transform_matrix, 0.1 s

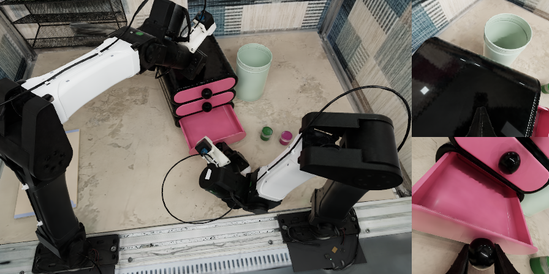R 230 -82 37, 93 7 -37, 28 -79 54, 30. L 412 -48 201, 46 -57 -69, -79 -61 -2, 0. Camera -123 0 714, 51 -6 -86, -12 -99 0
right matrix: 0.259 0.277 0.925 0.230 0.604 -0.794 0.069 -0.082 0.754 0.541 -0.373 0.037; gripper: 0.030
left matrix: 0.412 -0.789 0.456 0.412 -0.548 -0.615 -0.567 -0.048 0.728 -0.016 -0.685 0.201; gripper: 0.000

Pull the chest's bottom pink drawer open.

right matrix: 0.263 0.286 0.921 0.199 0.607 -0.791 0.072 -0.092 0.750 0.540 -0.382 0.038; gripper: 0.000
left matrix: 0.466 -0.789 0.400 0.402 -0.593 -0.614 -0.521 -0.041 0.657 0.006 -0.754 0.176
